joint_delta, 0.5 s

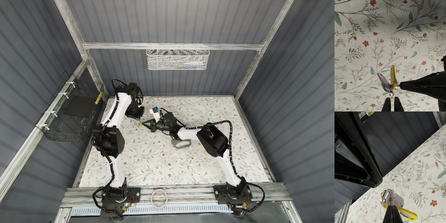R joints 45 133 84 43 -33 34, 375 198 145, 22 97 -8, 77 -22 -60, 1. L joints -9 115 117 -88 6 2, 385 227 185, 5 -11 -99, -19 -98 10, 7. Camera -119 67 876, 63 -2 -78, -3 -100 1

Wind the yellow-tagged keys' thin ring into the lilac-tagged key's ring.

R489516518509469233499 L500500500500500500499
